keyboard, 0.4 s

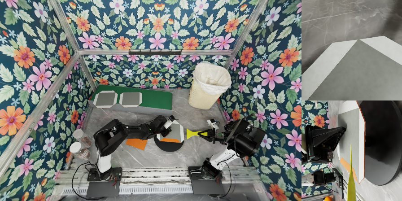R 326 764 349, -89 35 28, 35 93 -4, 7. L 145 809 420, 68 60 42, 52 0 -85, 0. Camera 898, 1 77 64, 100 -1 0

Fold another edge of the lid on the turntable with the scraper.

R> d7 f37 w16 k1 q2 l9 x7 L> a3 f2 s4 k1 j2
